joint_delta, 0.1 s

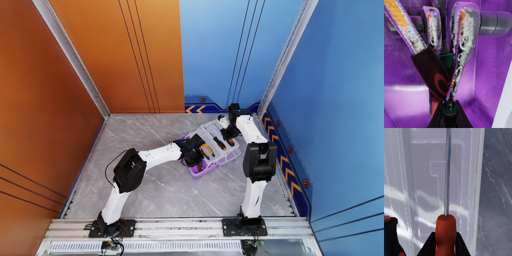R joints 3 115 101 -64 -5 -23, 435 -270 128, 22 10 -97, 45 -90 1, 24. L joints -50 127 99 -38 6 -74, 323 -107 48, 19 -38 -91, 35 -84 42, 15. Camera -131 -65 883, 65 0 -76, -1 -100 0

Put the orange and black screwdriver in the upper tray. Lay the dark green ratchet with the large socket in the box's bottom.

R497491494506483491476 L500504500509507518485
